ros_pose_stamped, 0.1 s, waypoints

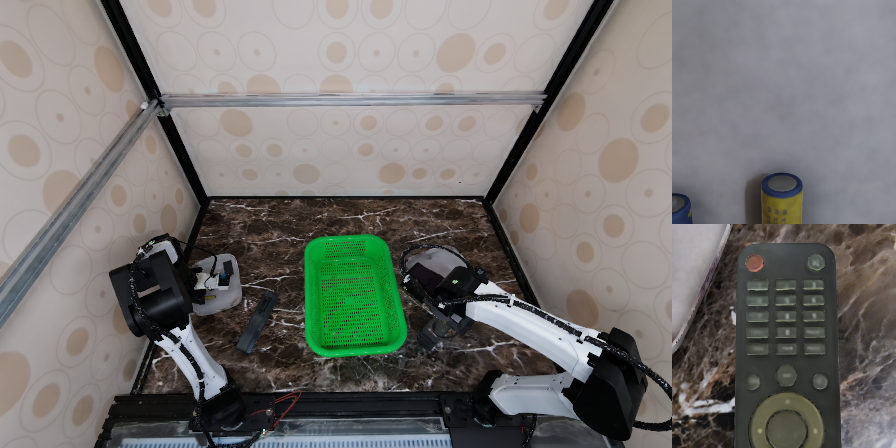R 209 -245 152, 38 -43 -82, -76 -64 -1, 73. L 309 466 19, 1 -10 -100, -99 -14 0, 26. Camera -129 65 881, 65 -1 -76, -1 -100 1
right_pose: {position: {x: 0.2089, y: -0.2449, z: 0.1524}, orientation: {x: 0.865, y: -0.404, z: 0.273, w: 0.120}}
right_gripper: {position: 0.0731}
left_pose: {position: {x: 0.3088, y: 0.4658, z: 0.0195}, orientation: {x: 0.756, y: -0.653, z: 0.036, w: 0.032}}
left_gripper: {position: 0.0263}

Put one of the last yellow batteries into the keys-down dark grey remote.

right_pose: {position: {x: 0.2086, y: -0.2448, z: 0.1523}, orientation: {x: 0.865, y: -0.402, z: 0.274, w: 0.123}}
left_pose: {position: {x: 0.3101, y: 0.4654, z: 0.0166}, orientation: {x: 0.755, y: -0.654, z: 0.042, w: 0.023}}
left_gripper: {position: 0.0259}
